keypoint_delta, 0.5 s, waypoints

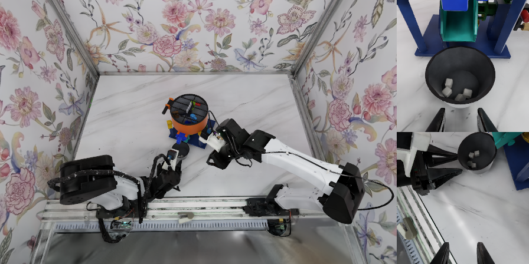R 54 756 313, -53 84 8, 55 28 79, 29. L -93 866 350, 30 45 84, 94 0 -34, 34. Camera 903, 0 87 50, 100 0 0

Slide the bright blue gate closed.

R500500500497498497502501504 L500504513508503495500503501
